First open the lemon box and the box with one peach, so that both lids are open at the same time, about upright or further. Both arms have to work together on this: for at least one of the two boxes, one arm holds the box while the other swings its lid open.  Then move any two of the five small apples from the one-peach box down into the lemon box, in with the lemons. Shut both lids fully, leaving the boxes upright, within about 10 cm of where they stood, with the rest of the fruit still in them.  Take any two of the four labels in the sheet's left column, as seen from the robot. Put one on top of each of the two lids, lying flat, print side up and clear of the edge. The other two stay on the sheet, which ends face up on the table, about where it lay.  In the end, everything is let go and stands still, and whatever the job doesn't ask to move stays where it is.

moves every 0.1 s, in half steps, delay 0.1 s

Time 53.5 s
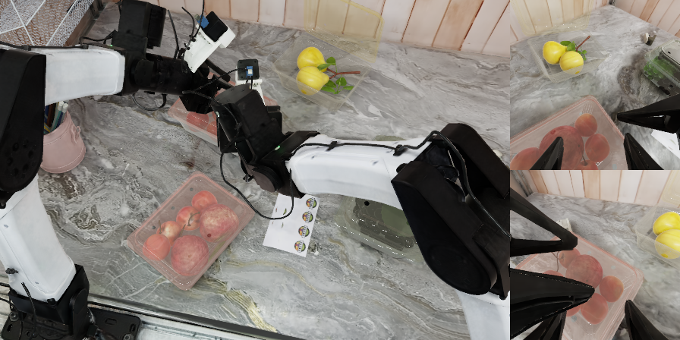C557 R496652376486547587599503515059 L491646387582549529541485410056

R565438509531526482500 L447508551533470500500
R565440509527526484500 L445510552529470502500
R565444511526528485500 L445512552527470503500
R568448513520528488500 L445514552522470506500
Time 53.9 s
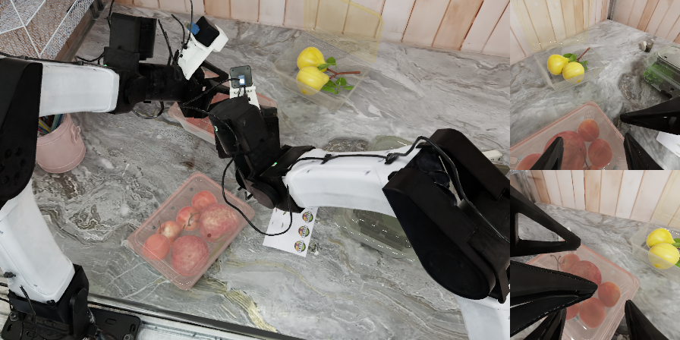C557 R495650375488538592599496515059 L490644386585541534541492409056

R568454515515528491500 L447518551516470507500
R568460515509526492500 L449522551510468510500
R568466513507526493500 L449528549506468511500
R568468513505524493500 L447530549505468513500
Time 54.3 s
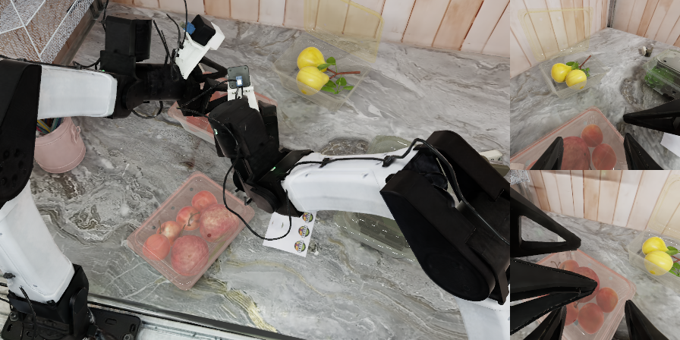C557 R495647375489533594599494514059 L490642387586536536540496409056

R563472510505524493500 L446532547505468513500
R551478508503520495500 L452530546505470513500
R542492508501516494500 L461528540504474511500
R527508505499510494500 L472522534504478511500
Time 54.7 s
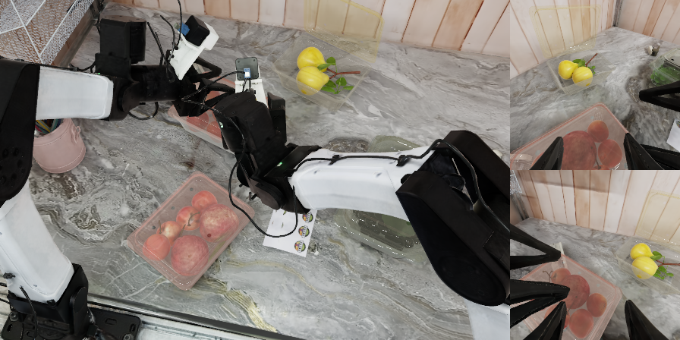C557 R500642376495530595600493507059 L487643388584537540544497410056

R514524499496506493500 L478516533504482509500
R503528495495502493500 L483512526504486507500
R499528494495500493500 L487508519501490506500
R497526495495498495500 L494502511503494504500
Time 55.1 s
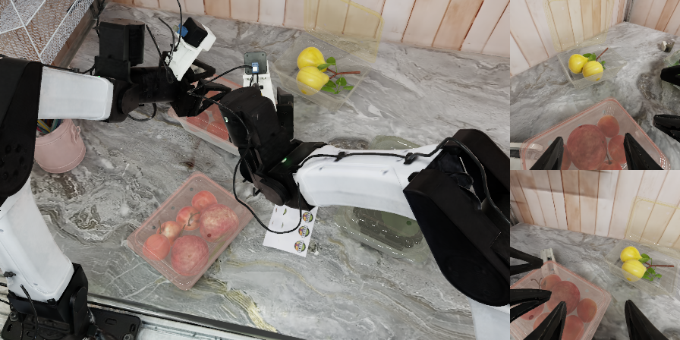C557 R503640377500528596600492502059 L484646391580540546550499413056

R497524496495498497500 L497496507
R498522498495498497500 L501496504
R496518499 L502496502
R496516499 L502496500
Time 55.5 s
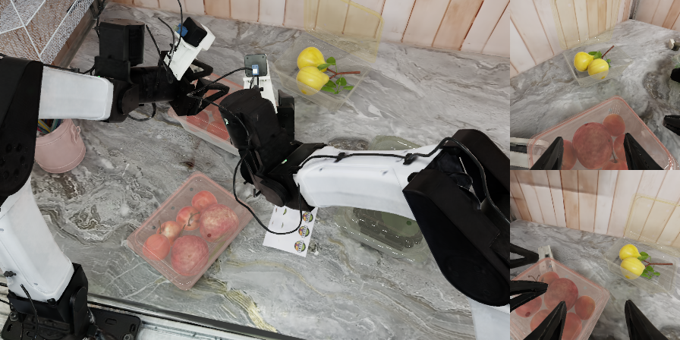C557 R503641376500529596600491502059 L483646392578540548552501415056

R496512501 L502496500
R496506501 L502496500
L502496500
R496498501 L502496500
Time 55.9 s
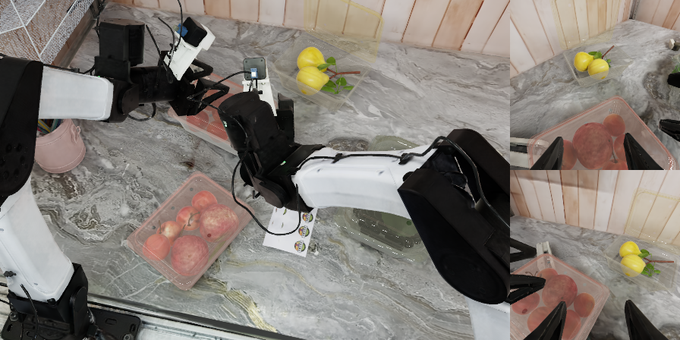C557 R503643376501530595599490503059 L483646392578540548552501415056

R496498501 L502496500
R496498501 L502496500
R496498501 L502496500
L502496500
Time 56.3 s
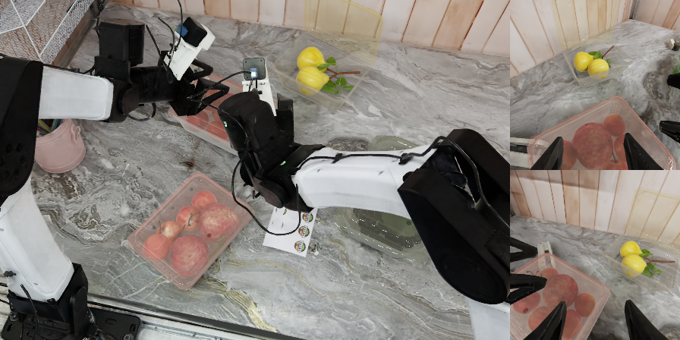C557 R503644376500531595599490503059 L483646392578540548552501415056

L502496500
L502496500
R500496502
R500496502
R500496500
R498496500
R499498504479500516500 L488502511478500511500
R498500511459498531500 L476504523458500523500
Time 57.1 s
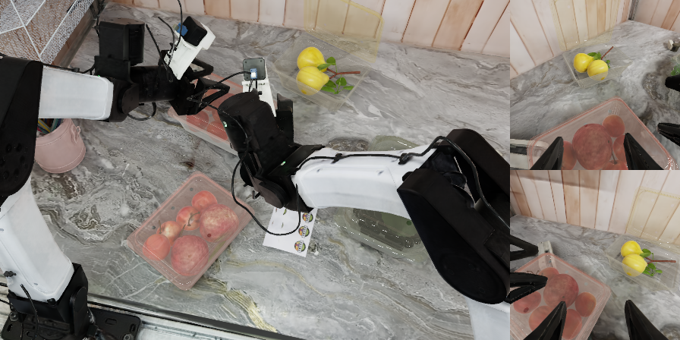C557 R503644376500532595600491504059 L484646392578541547552500414056

R496500511442498544500 L463508530441500532500
R504504509430500549500 L454532515426502539500
R506514499424498550500 L449564492411502544500
R502526489418496549500 L446578476401502546500
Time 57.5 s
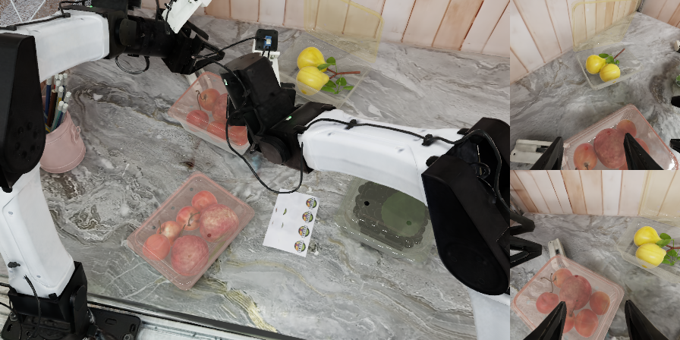C557 R502640382490551586599514503059 L481638405573555540552492415056

R498540482416494547500 L444574466400502549506
R497554476411492546500 L441562459402502548506
R500554467431492532500 L450552445422502538500
R498542462453494518500 L461546426440502526500
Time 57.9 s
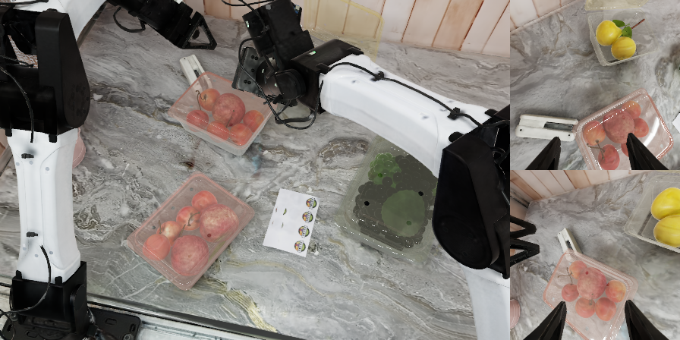C557 R502640386473571565592539495059 L475642413561577518555474421061

R496528462473494505500 L471538416454502517500
R491514473484494503500 L482526438470502512500
R491506484492496502500 L486520462479502508500
R494502489 L488518470485502507500
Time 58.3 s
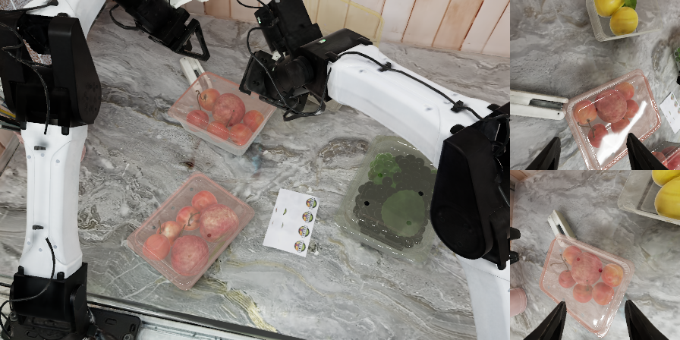C557 R504644383469579553590543489059 L473645407556583504557465426061

R495500493 L491514475487502507500
R497500496 L493512485493500504500
L496510493
L499508496
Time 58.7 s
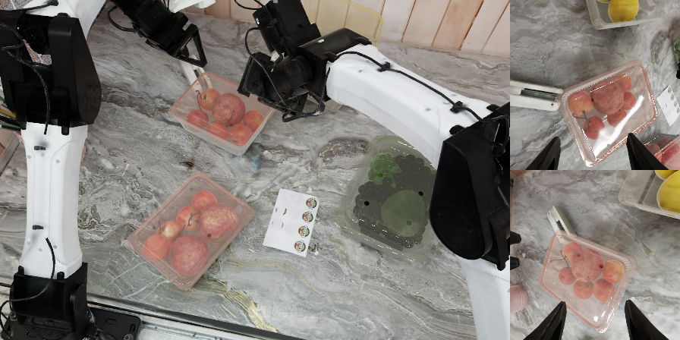C557 R503644382468580552590543489059 L471646403554584499557463427061

hold
hold
hold
L501498504
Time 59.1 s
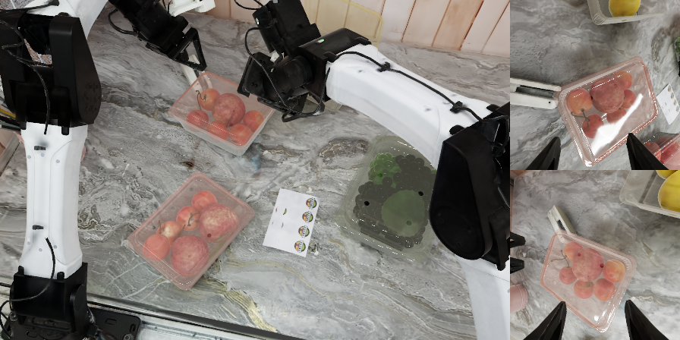C557 R503644382468579552590543489059 L471648403553584498557462428061

L501496504
L501496504
L501494504
L501494504
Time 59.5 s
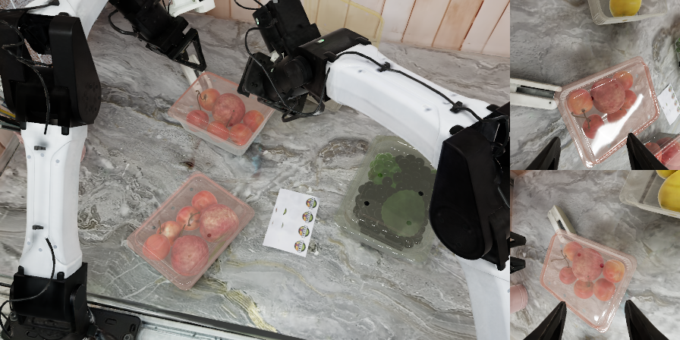C557 R503644382468579552590543489059 L471648403553584498558462428061

L500494502
L500494502
R496516503 L504510499
R495532505500498500500 L505526495
R493546505 L509540492500498500500
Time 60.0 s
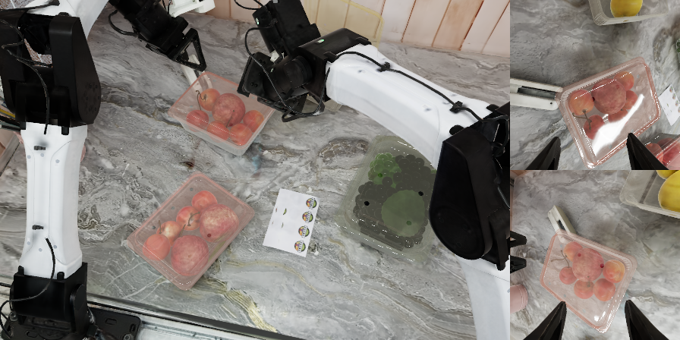C557 R503644382468579552590543489059 L471650403553584498558462428061

R493556504 L511532494
R494552501 L511510504510498498500
R495538503 L510496508512498498500
R494528501 L512492510512500498500
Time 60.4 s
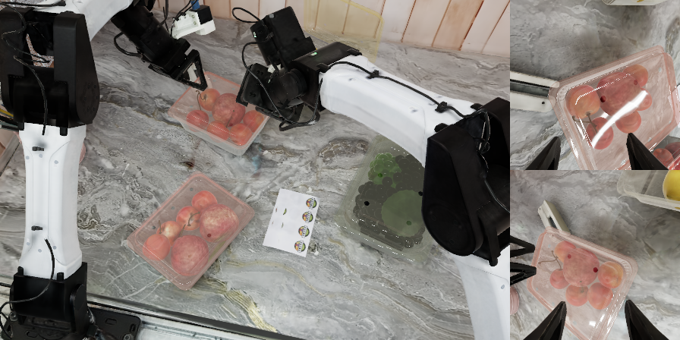C557 R502651383468580551590542489059 L471659401553585495559459430061

R492524502 L511496506510500498500
R496520499 L511492504508500498500
R496518499 L510486500506500499500
R497514496 L511478502506500499500
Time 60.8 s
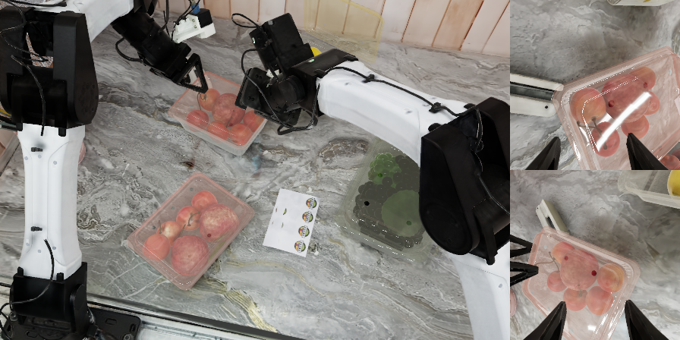C557 R502654383468579552590543490059 L471661402553585498559461430061

R499512496 L510478500
R499512496 L510478498
R499512496 L510478498
R499510496 L510480498
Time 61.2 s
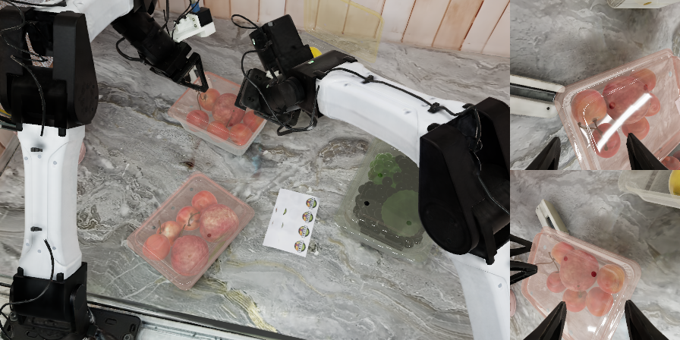C557 R502654383468579552590543490059 L471661402554584499559461430061

R499506496 L508488498
R500504498 L504498497
L500504498
L498504498
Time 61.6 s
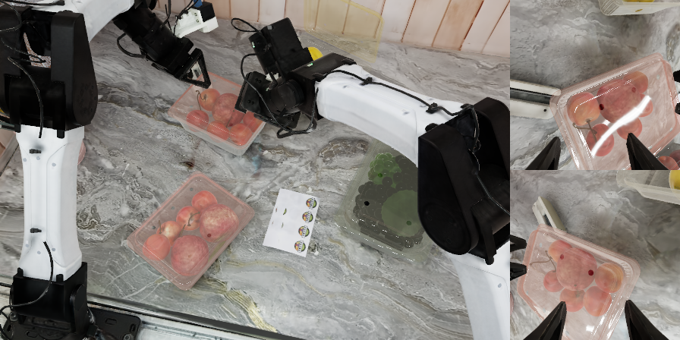C557 R502655383468580551590543490059 L472658402554584500559462429061

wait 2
R496498503 L504502497
R493498505 L507502496
R487496509 L511502494
R484490511 L517498493
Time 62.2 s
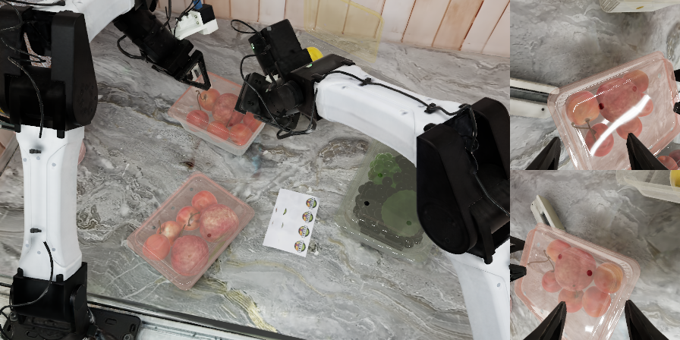C557 R501656383468580551590542490059 L472659401554584499559461429061

R482482510 L517494493
R484480509 L517492495
R482480510 L519492492
R478478511 L524494489
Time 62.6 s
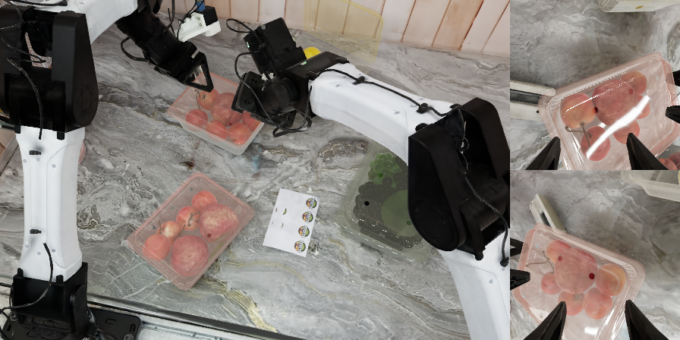C557 R500657384469581550590541489059 L473659400553585500560463429062

R480480510 L524494489
R479480508505498503500 L522494489
R481478506505498505500 L522494489499504496500
R481478506505498505500 L522494487499506496500
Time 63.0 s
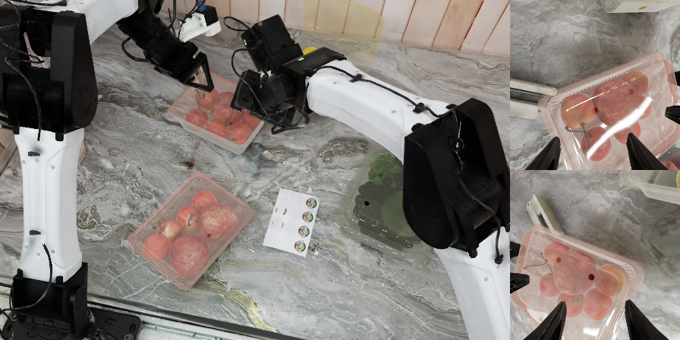C557 R500657385470582550591540489059 L474659401552586501561464430062

R481478506505498505500 L522494487499506496500
R481478506505498505500 L522494487499506496500
R481480506507498507500 L520494488497504495500
R481478506507498507500 L520494488497504495500
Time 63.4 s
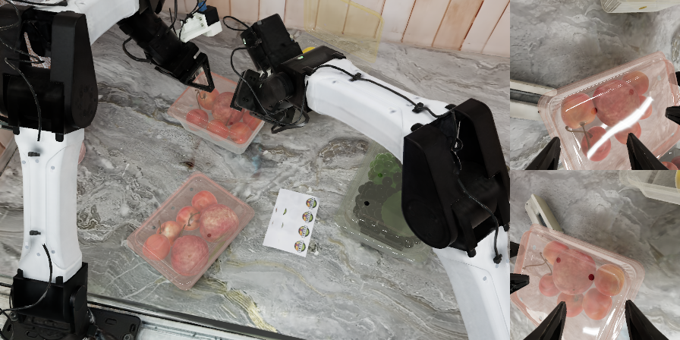C557 R500657385471582549591539488059 L474659401551586502561465429062

R479480506507498507500 L518494488497504495500
R481480506507498507500 L516494489497504495500
R481480506506498509500 L516494489497504495500
R481480506506498509500 L516494489497504495500
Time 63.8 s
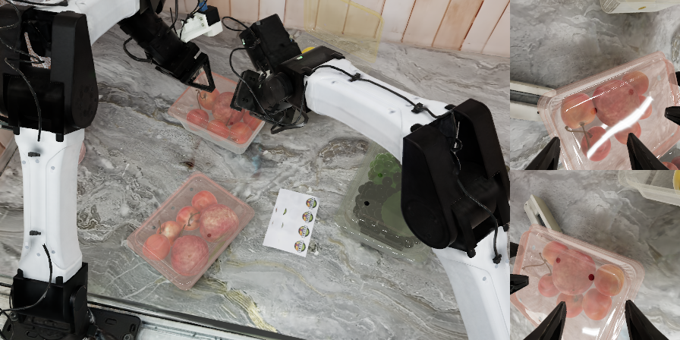C557 R500657385472582550592538488059 L474659401551586502561465429062

R481480506506498509500 L514496489497502495500
R481480506506498509500 L515496491497502495500
R481480506506496509500 L515496491497502495500
R481482506506496509500 L515496491497502495500
R481482506506496509500 L515496491497502495500
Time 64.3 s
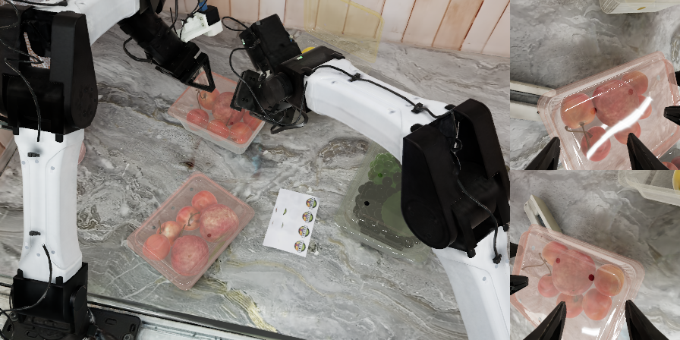C557 R500657385472582550592538488059 L474659400551586502561465429062

R481482506506496509500 L515496491497502495500
R481480506506496509500 L515496491497502495500
R481480506506496509500 L515496491497502495500
R481480506506496509500 L515496491497502495500
R481480506506496509500 L515496491497502495500
R485482507506492509500 L520496488497498495500
R489484508506488509500 L526498485497494495500
R498486509506480509500 L531498480497488495500
R506488509504472509500 L536496478495482495500
R512486508504466511500 L544498477495476493500
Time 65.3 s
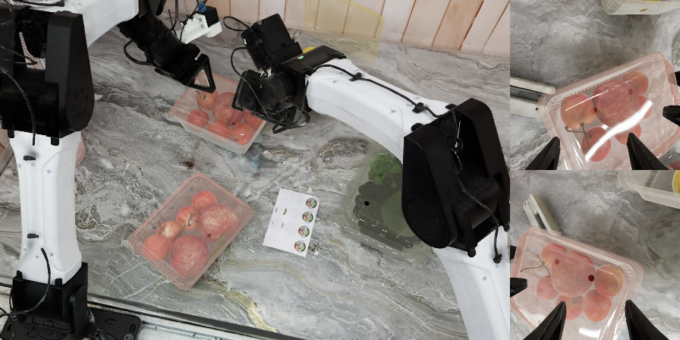C557 R501657385472582549592537491059 L474659399550586505565466432062

R516486507504460511500 L549498478495472493500
R517486503502456512500 L551502478496470493500
R514486499502454512500 L549504482496468493500
R504486491500456512500 L543506489498472492500
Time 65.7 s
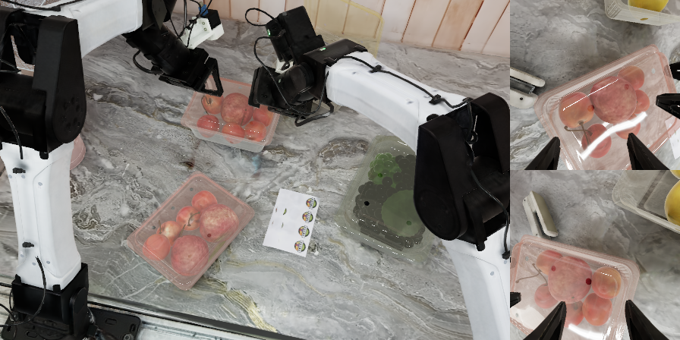C557 R507657389466582546593537502059 L478658394548587511575466443062

R495488483498458513500 L535502503502474491500
R482490473496462513500 L524498520509478492500
R475490468494466511500 L518500527511482494500
R471492467492474512500 L511500535511488494500
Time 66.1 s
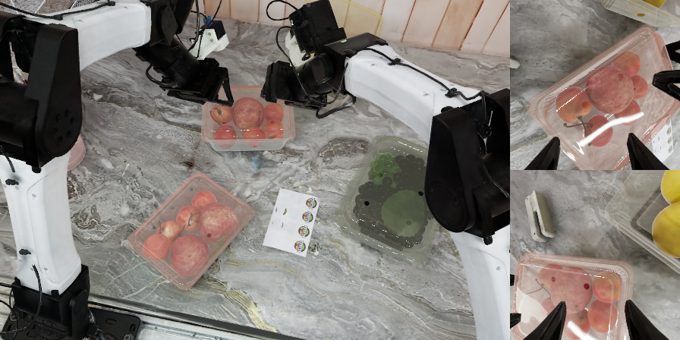C557 R512656392461581544592537514059 L482658389548587512580462453062

R471492465490478512500 L509500537513494495500
R469492465489480515500 L508500539513496495500
R469492465489482515500 L507500537513498495500
R469492465489482515500 L507500537514498497500
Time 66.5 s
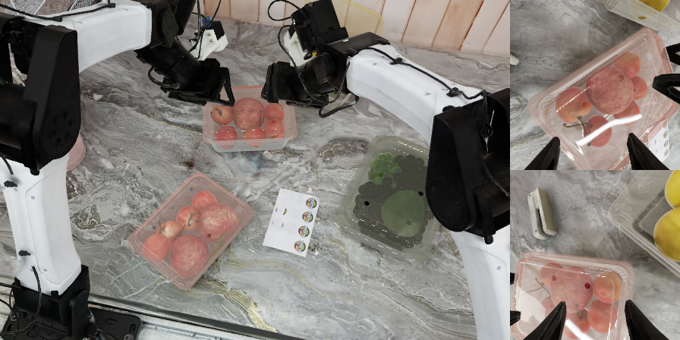C557 R512656392460580544592536518059 L482658388548587513582462457062

R471494467488484513500 L507500535514500497500
R471494469488486513500 L509500535513500495500
R471494469490486512500 L509500533513500495500
R472494471490488512500 L509500533513500495500
